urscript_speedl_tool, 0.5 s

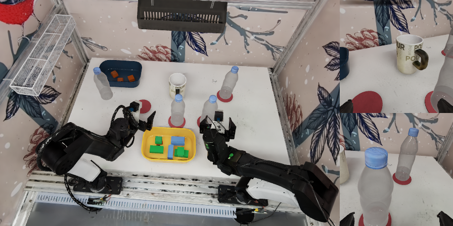R 211 766 446, 22 20 96, 97 -15 -19, 90. L -106 799 515, 45 12 89, 89 0 -45, 89. Camera 946, 1 85 53, 100 -1 0

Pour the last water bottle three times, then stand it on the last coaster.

speedl(in_tool([0.000, 0.000, 0.000, 0.00, 0.00, 0.00]), a=5) # right
rq_move(0) # right
speedl(in_tool([0.005, -0.148, -0.012, 0.16, 0.06, -0.02]), a=5) # left
rq_move(0) # left
